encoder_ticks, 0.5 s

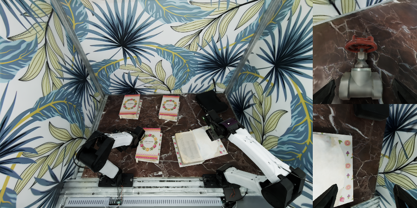R joints 26 62 58 -71 38 3, 227 -312 194, 43 -47 -77, 17 -79 58, 90. L joints -28 87 32 -31 -52 -88, 243 321 32, 39 67 -64, 87 -49 2, 92. Camera -140 45 879, 64 3 -77, 1 -100 -3
2343,2753,2706,1238,2480,2080,90,1724,3039,2409,1695,1460,1045,92

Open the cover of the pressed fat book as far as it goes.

2343,2753,2706,1238,2480,2080,90,1606,3001,2511,1401,1481,854,92
